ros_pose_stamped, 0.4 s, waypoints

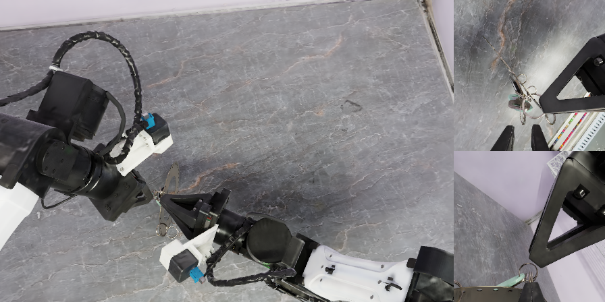R 247 88 169, 51 86 -1, 53 -30 79, 2. L 261 128 190, -6 -37 -93, -76 -59 29, 14. Camera 127 3 741, 33 -3 -94, -11 -99 0
right_pose: {position: {x: 0.2469, y: 0.0882, z: 0.1689}, orientation: {x: -0.399, y: -0.589, z: -0.701, w: 0.046}}
right_gripper: {position: 0.0016}
left_pose: {position: {x: 0.2607, y: 0.1279, z: 0.1899}, orientation: {x: 0.889, y: -0.416, z: 0.052, w: 0.185}}
left_gripper: {position: 0.0135}

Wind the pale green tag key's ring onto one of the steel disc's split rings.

right_pose: {position: {x: 0.2463, y: 0.0890, z: 0.1699}, orientation: {x: -0.400, y: -0.588, z: -0.702, w: 0.046}}
right_gripper: {position: 0.0000}
left_pose: {position: {x: 0.2604, y: 0.1246, z: 0.1846}, orientation: {x: 0.889, y: -0.417, z: 0.050, w: 0.184}}
left_gripper: {position: 0.0134}
